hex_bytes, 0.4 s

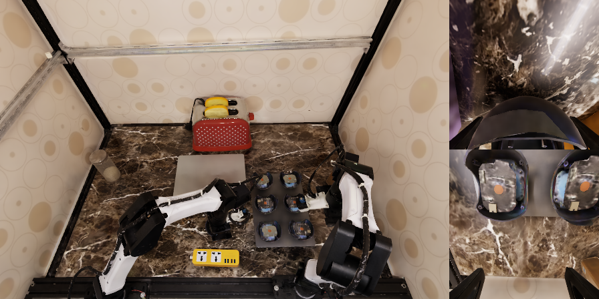R 318 784 328, 0 100 -1, -2 1 100, 86. L -65 880 310, -17 98 -6, 30 -1 -95, 92. Camera 903, -3 79 61, 100 3 0

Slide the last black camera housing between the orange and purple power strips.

80080080080080080010969F7C16117FD7F280100D
